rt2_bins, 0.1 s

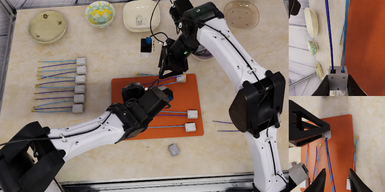R 384 -13 124, -19 50 -85, 98 3 -20, 42. L 336 79 84, 79 12 -60, -59 -13 -80, 24. Camera 6 12 853, 37 4 -93, 1 -100 -4

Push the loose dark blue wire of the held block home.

0 131 120 123 115 123 127 140 126 132 128 116 132 137 255
